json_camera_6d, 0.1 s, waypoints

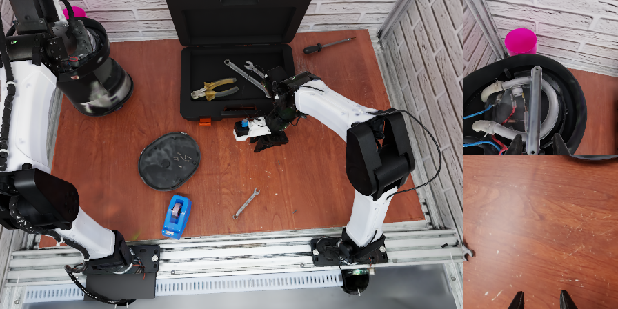R 70 -28 844, -47 54 69, -33 -84 43, 28. L -380 -281 695, -23 -46 86, 96 -27 11, 25. Camera 856, 1 -35 -94
{"right": {"position": [0.070, -0.028, 0.844], "rotation": [-0.816, 0.025, -0.577, -0.331, -0.839, 0.432], "gripper": 0.028}, "left": {"position": [-0.380, -0.281, 0.695], "rotation": [-0.179, -0.847, -0.500, 0.956, -0.270, 0.113], "gripper": 0.025}}

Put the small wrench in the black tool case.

{"right": {"position": [0.051, 0.057, 0.799], "rotation": [-0.537, 0.156, -0.829, -0.659, -0.691, 0.297], "gripper": 0.029}, "left": {"position": [-0.380, -0.281, 0.695], "rotation": [-0.182, -0.847, -0.500, 0.954, -0.274, 0.117], "gripper": 0.024}}
